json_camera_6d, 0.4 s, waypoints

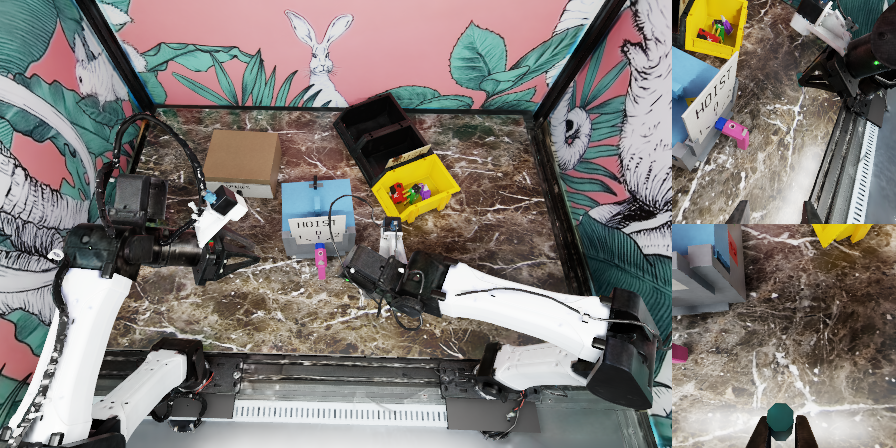R 97 100 782, -3 -4 100, 100 3 3, 12. L -148 49 661, 81 10 57, 39 62 -67, 29. Camera 875, 0 -47 -88
{"right": {"position": [0.097, 0.100, 0.782], "rotation": [0.031, -0.999, -0.038, 0.999, 0.030, 0.032], "gripper": 0.012}, "left": {"position": [-0.148, 0.049, 0.661], "rotation": [0.428, -0.774, -0.467, 0.394, 0.624, -0.675], "gripper": 0.029}}

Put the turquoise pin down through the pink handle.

{"right": {"position": [0.044, 0.065, 0.766], "rotation": [0.014, -0.881, -0.473, 0.999, -0.006, 0.040], "gripper": 0.000}, "left": {"position": [-0.148, 0.049, 0.661], "rotation": [0.428, -0.773, -0.467, 0.393, 0.625, -0.674], "gripper": 0.030}}
